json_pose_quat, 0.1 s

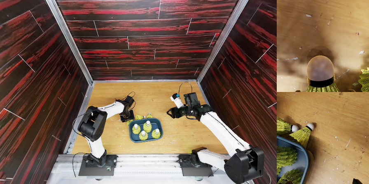R 274 -174 185, 41 46 -79, 47 -85 -26, 64. L 286 133 36, 5 -14 -99, 24 -96 15, 47. Camera -118 45 884, 63 2 -77, 0 -100 -2
{"right": {"position": [0.274, -0.174, 0.185], "rotation": [0.195, -0.924, -0.197, -0.263], "gripper": 0.064}, "left": {"position": [0.286, 0.133, 0.036], "rotation": [0.074, 0.990, 0.121, 0.016], "gripper": 0.047}}

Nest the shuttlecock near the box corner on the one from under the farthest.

{"right": {"position": [0.292, -0.122, 0.206], "rotation": [0.318, -0.895, -0.274, -0.151]}, "left": {"position": [0.308, 0.146, 0.089], "rotation": [0.109, 0.990, 0.083, 0.030], "gripper": 0.042}}
